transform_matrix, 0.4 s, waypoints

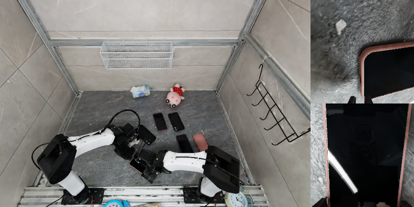R 116 -36 25, 11 21 -97, 84 -54 -2, 72. L 182 89 38, -18 -21 -96, -52 -81 27, 11. Camera -117 -57 888, 64 -1 -77, -1 -100 0
right matrix: 0.524 0.844 0.112 0.116 0.817 -0.536 0.213 -0.036 0.240 -0.020 -0.971 0.025; gripper: 0.072
left matrix: 0.833 -0.524 -0.178 0.182 -0.553 -0.808 -0.205 0.089 -0.036 0.270 -0.962 0.038; gripper: 0.011

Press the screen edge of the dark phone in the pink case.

right matrix: 0.523 0.848 0.087 0.108 0.840 -0.530 0.114 -0.058 0.143 0.013 -0.990 0.006; gripper: 0.071
left matrix: 0.838 -0.520 -0.166 0.186 -0.545 -0.815 -0.199 0.088 -0.032 0.258 -0.966 0.037
